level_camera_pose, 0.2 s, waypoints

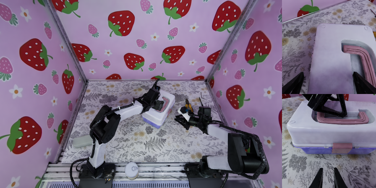R 239 777 420, -74 49 47, 53 -1 85, 19. L 101 749 543, 38 68 63, 87 -2 -50, 91. Camera 877, 0 78 63, 100 0 0
R560694355426549547553499585019 L525687386538568563587498450091

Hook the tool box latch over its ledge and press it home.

R558690347427550546554500584030 L526686386539567563585500447092
